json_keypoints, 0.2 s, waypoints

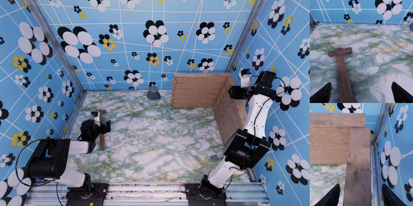R 438 -496 307, 76 0 -65, 1 -100 1, 62. L 382 299 85, 90 -4 -43, -2 -100 5, 93. Camera -118 -59 882, 64 1 -77, 1 -100 -1
{"right": {"points": [347.0, -496.0, 385.2, 437.6, -455.2, 306.3, 438.0, -537.1, 307.0]}, "left": {"points": [274.0, 303.6, 136.7, 381.1, 242.9, 87.4, 383.1, 355.6, 82.1]}}

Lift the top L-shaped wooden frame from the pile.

{"right": {"points": [357.9, -493.9, 373.6, 449.1, -454.9, 294.6, 448.1, -537.0, 295.6]}, "left": {"points": [274.0, 303.6, 136.7, 381.2, 242.9, 87.5, 383.1, 355.6, 82.2]}}
